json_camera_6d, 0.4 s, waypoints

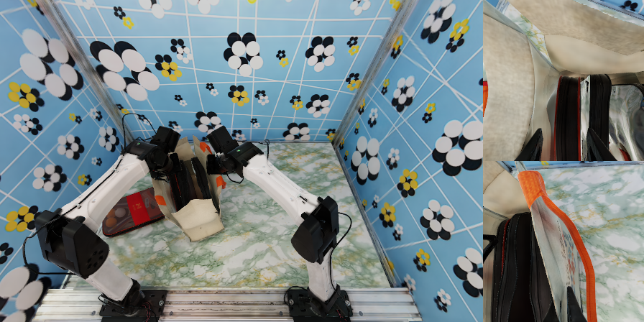R -99 22 722, -42 14 90, 91 0 42, 6. L -283 31 752, -21 18 96, 92 -29 25, 42. Camera 798, 0 -64 -77
{"right": {"position": [-0.099, 0.022, 0.722], "rotation": [-0.055, -0.990, 0.127, 0.906, 0.004, 0.423], "gripper": 0.006}, "left": {"position": [-0.283, 0.031, 0.752], "rotation": [-0.321, -0.941, 0.109, 0.924, -0.286, 0.254], "gripper": 0.042}}

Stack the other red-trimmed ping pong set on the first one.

{"right": {"position": [-0.098, 0.024, 0.724], "rotation": [-0.052, -0.990, 0.131, 0.911, 0.007, 0.413], "gripper": 0.000}, "left": {"position": [-0.283, 0.042, 0.765], "rotation": [-0.320, -0.941, 0.114, 0.924, -0.283, 0.256], "gripper": 0.042}}
